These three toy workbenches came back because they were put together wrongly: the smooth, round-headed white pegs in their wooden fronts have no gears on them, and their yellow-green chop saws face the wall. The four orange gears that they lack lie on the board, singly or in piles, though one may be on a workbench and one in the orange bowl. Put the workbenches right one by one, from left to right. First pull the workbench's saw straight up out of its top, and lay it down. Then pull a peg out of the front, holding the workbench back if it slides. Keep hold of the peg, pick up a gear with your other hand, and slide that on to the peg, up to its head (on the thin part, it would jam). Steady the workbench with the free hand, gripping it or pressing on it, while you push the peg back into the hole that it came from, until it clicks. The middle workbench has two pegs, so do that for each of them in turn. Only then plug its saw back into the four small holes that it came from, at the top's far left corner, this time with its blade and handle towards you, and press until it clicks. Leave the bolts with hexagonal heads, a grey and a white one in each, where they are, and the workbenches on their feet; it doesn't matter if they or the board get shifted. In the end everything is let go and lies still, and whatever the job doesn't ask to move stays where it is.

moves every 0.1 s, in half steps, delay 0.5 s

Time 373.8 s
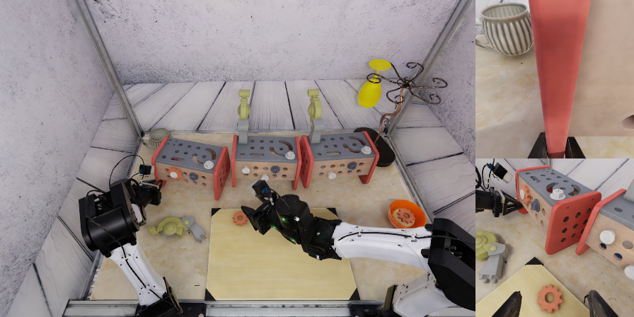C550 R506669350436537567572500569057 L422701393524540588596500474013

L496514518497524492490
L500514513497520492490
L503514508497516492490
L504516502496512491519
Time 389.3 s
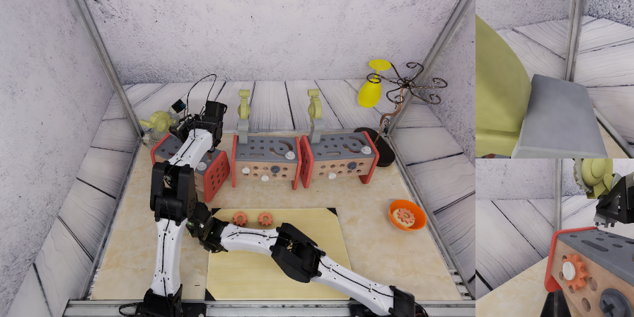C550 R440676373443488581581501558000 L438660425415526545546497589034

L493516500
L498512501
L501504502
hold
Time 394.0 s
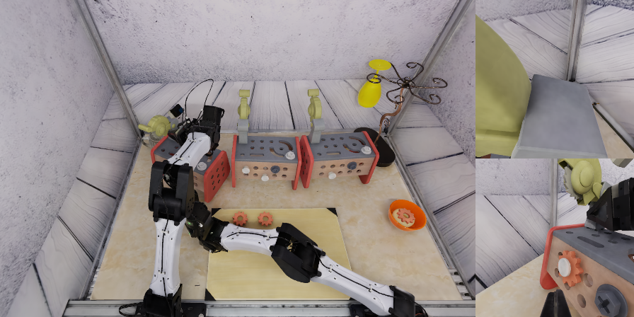C550 R441677374445490583583501556000 L436665425415528545547498588034

R503504500
R507506500499502498500
R519518498496506498500
R531532495495508496500
R547534493494512495500
R558508491494514502500
R564466490498516511500
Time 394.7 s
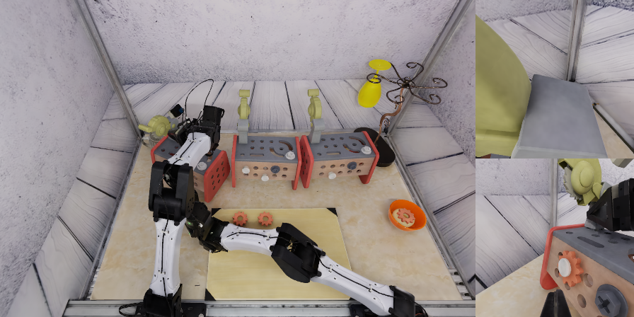C550 R441676374445490583583501556000 L436665425415527545546498589034

R564436490502516519500
R559424489504514522500
R555432487503512520500
R540440490502510516500 L500502500
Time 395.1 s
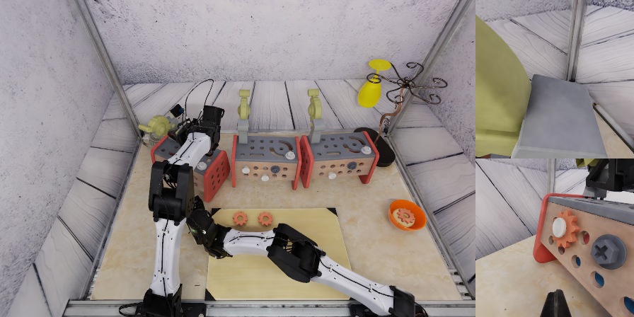C550 R446693373447499585584494553000 L436665425415527545546498589034

R528444491501508514500 L500506500
R515442494501504514500 L503524500494502499490
R508440494502504513500 L504544499486504498490
R504438495502502513500 L508582494472510496490
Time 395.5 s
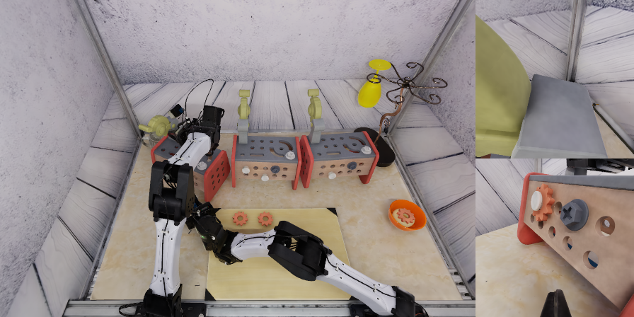C550 R455697371452502588588494548000 L436665425415527545546498589034

R504440495502502513500 L513620490460514493490
R504440495502502513500 L514660482446516491490
R504442495503502510500 L518698474431522484490
R502446496503500510500 L521738462416524480490
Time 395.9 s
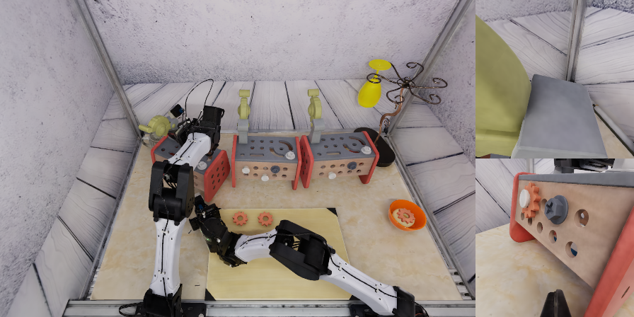C550 R459697371455501589589496545000 L436665425415526545546497589034

R500460497502500509500 L525774449402528476490
R502484499 L528802434390530472490
R502510499 L532834419379532468490
R502522499498500494500 L532838412376532467490
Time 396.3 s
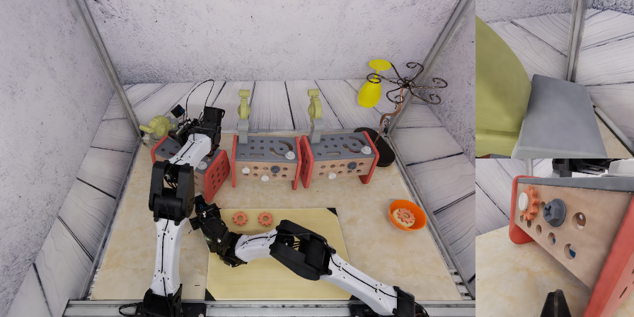C550 R460694370456500590590497544000 L436665425414525545546497589034

R500518500 L532842406373532467490
R498514501 L532824412379530468490
R498514501 L529810419385530469490
R498514501 L525770437401528474490
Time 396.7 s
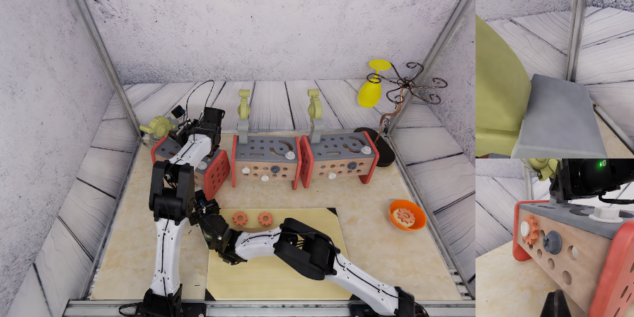C550 R460687370456496590590502544000 L436666425414525545546498589034

R498514501 L523730453416524478490
R498512501 L517678470434520482490
R498510501 L514638485450516487490
R500510500 L508592491466510491490
R500508500 L505550496481506494490
R500506500 L502532496486504495490
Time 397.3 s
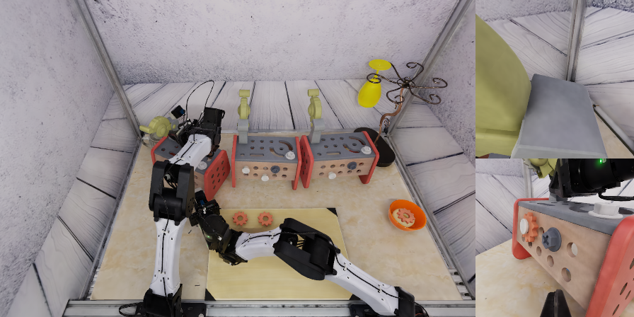C550 R460688370456497590590501544000 L436666425414525545546497589034

R500508500 L500512497495502496490
R500506500 L499508496495500496490
R500506500 L499504496496500498490
R500506500 L499504496
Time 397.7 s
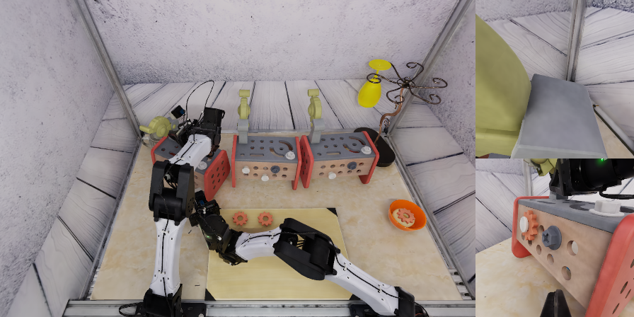C550 R460688370456497590590501544000 L436666425414525545546497589034

R500506500 L499502498
R500506500
R500506500
R500506500
R500504500
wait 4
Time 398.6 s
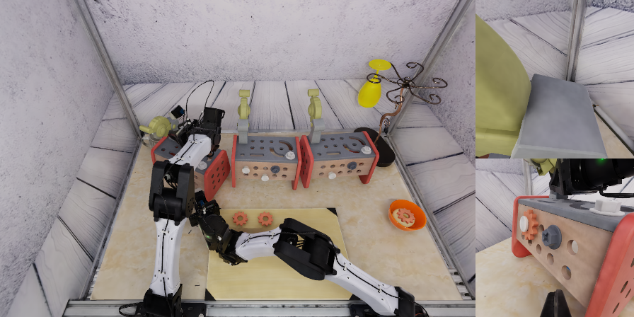C550 R460688370456498590590501544000 L436666425415525545546497589034

hold
hold
hold
hold
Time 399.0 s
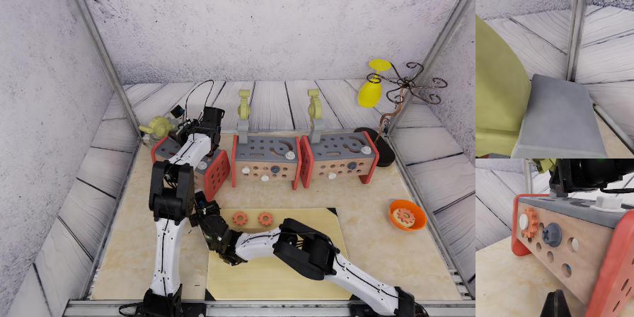C550 R460689370456498590590500544000 L436666425415526545546497589034

hold
R496490501500500497500 L500502497500500500517
R491480502499498496500 L500502497500500500517
R484460499496492485500 L500502497500500500515
R479438495494486475500 L499492498
R497440482489480466500 L497484500510496503500
R520434470488476464500 L497482500510496503500
R565462460487476470500 L499480498510496503500
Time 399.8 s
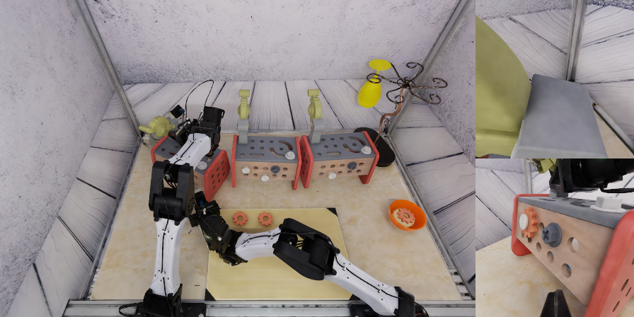C550 R460689370456498590590500544000 L436666425415528545547498588042

R595502454486476471500 L500478497508496501500
R627524463485480476500 L510476493507496502500
R641518475484482482500 L519472488
R644470490488484494500 L534464482
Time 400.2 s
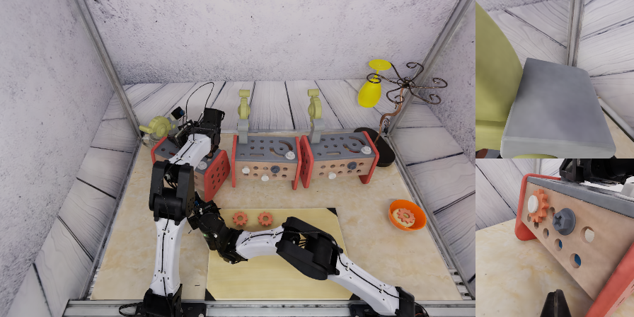C550 R459691368451510587586488550000 L436669425416530546548501588050

R637424500492484503500 L545456477503500500500
R628390512494484509500 L571448472499514496500
R625384517494484509500 L587448466496524491500
R619390526491482504500 L612450457489546486500
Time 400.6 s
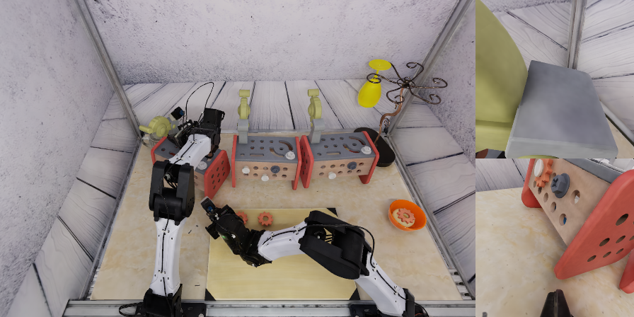C550 R476698360446530579576477561000 L436668425415528545547499588050

R616404529488480497500 L634446453486564478500
R603414538482478493500 L656448452484582475500
R592422544477476489500 L675452460487592475500
R565422561476474491500 L679464456487600480500
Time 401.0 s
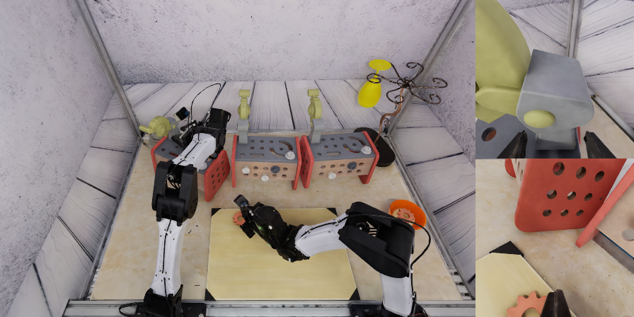C550 R505691362444538574572479566000 L444667422417530547550502587050

R543414575475474493500 L683474451490604483500
R516428585476474498500 L674476446493602488500
R498460591472474496500 L667470443499600488500
R478502588468476494500 L637466466506584488500
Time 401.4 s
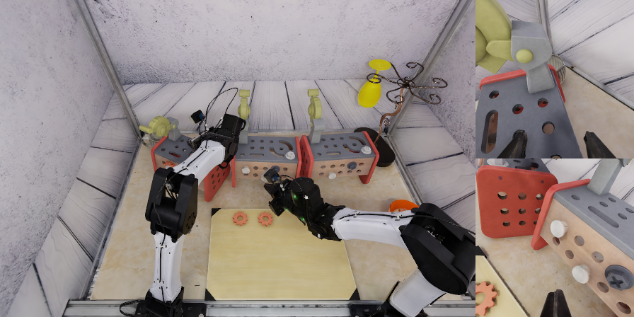C550 R522677371442540571571481568000 L461665413435541564571505570050

R469518583468478494500 L609466486509568488500
R462516573473482497500 L576470518512544489500
R461508569477484499500 L553476538511530492500
R468512554480488503500 L537482547511518492500
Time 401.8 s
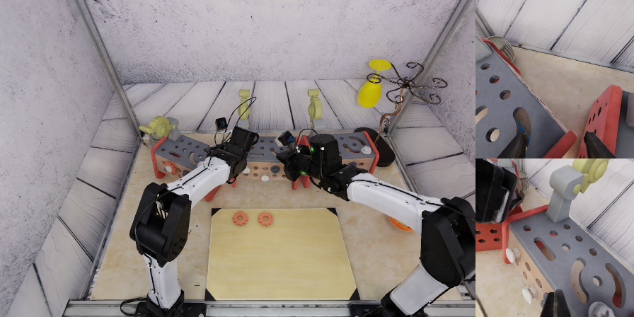C550 R530658393437544564566485574000 L487667402477554581597505524050

R473518545481490502500 L527490553508512494500
R488532521483492500500 L521484542508510494500
R494536509486494501500 L521472532510508493500
R502530496488496501500 L519472518508508494500
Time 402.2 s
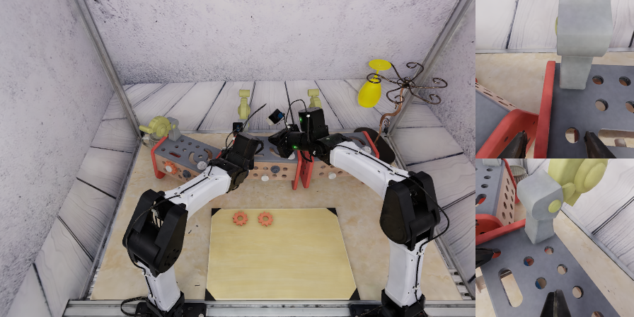C550 R524661409434551555560492579000 L498667401498554584600503501050

R504516495494496502500 L518472514508508494500
R504504495 L517472512508506494500
R505502494 L517472512508506494500
R506500495 L517472512508506494500
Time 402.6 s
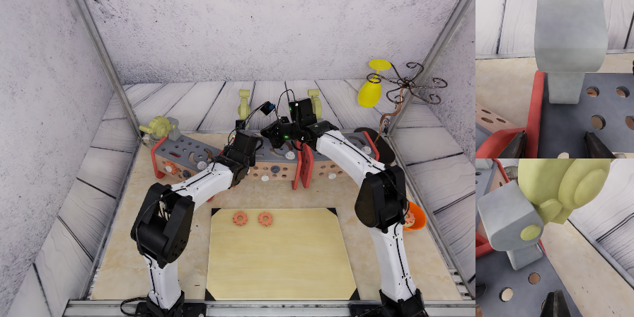C550 R519665418432554550557496582000 L500670406501554584600502497050

R505500496 L516474511508506494500
R505496496 L510482507505504496500
R505496496 L505490504
R505496496 L501496502
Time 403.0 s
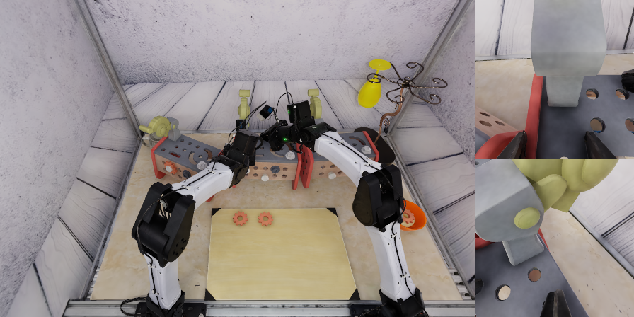C550 R518668418432556548557498582000 L501670407502553585600502496050

R503496498
R500492497
R498492497 L499504498
R499492498
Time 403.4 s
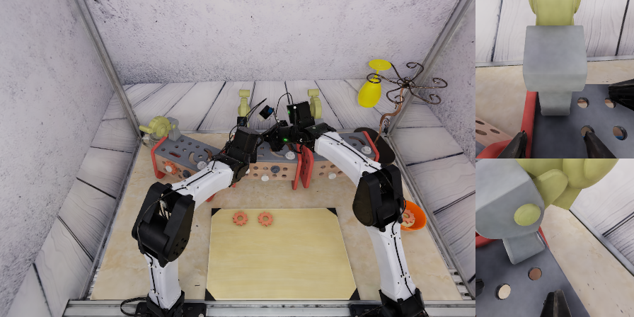C550 R519668418432556547556499583000 L503667409505551586600500494050

R499492498
R499492498 L499504498
R499492498
R499492498
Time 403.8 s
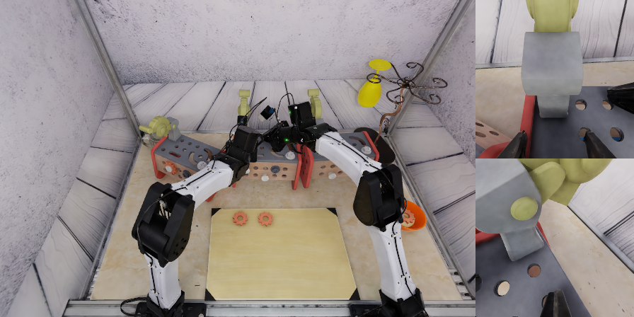C550 R519669418431556546556500583000 L503666409506550586600500494050

R499494498
R499494498 L498504501
R502494499 L498504504
R502494499 L498508514
R502494499 L498510524
R499494498 L499508536
R500492500 L500508540
R502492499 L503502540
R502492499 L504498539
R502494499 L506498535
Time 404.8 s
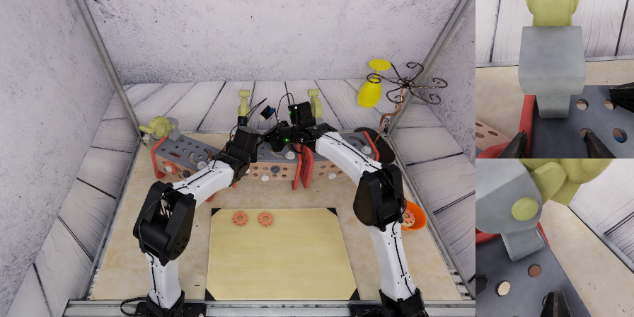C550 R519669418431556546556500583000 L503668410505551586600500494050

R500494500 L507498532
R500494500 L505500524
R501496502 L504500515
L502502506
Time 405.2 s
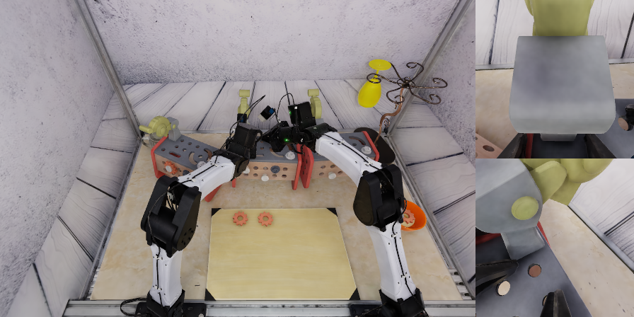C550 R519669417431556546556500583000 L502670417504551586600500495050

hold
hold
hold
hold
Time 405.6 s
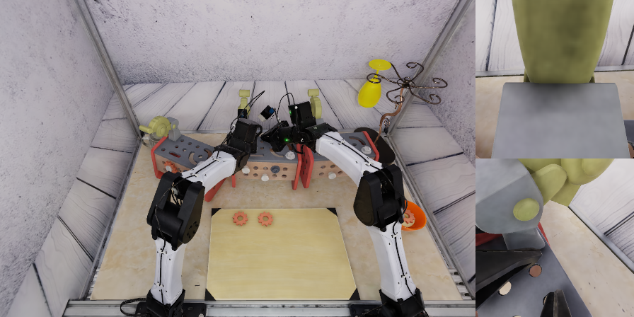C550 R519669417431556546556500583000 L503669421504550587600500495050

hold
hold
hold
hold
